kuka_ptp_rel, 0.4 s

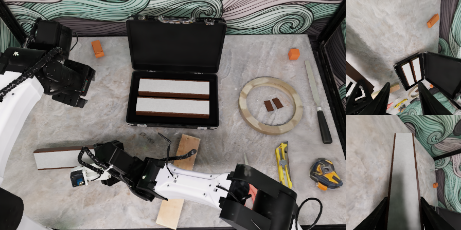R joints 67 122 80 4 8 -51, 246 212 84, 44 67 -60, 73 13 68, 58. L joints -8 98 95 -65 5 -79, 389 232 211, 36 -14 -92, 86 -32 39, 53. Camera -1 7 840, 45 0 -89, 0 -100 0

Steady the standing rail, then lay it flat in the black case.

R: PTP_REL {A1 1.50, A2 -1.85, A3 -11.95, A4 17.39, A5 11.67, A6 -12.78}
R: GRIP(18.1)
L: PTP_REL {A1 -2.66, A2 0.68, A3 2.81, A4 -13.08, A5 0.66, A6 -2.24}
L: GRIP(53.6)
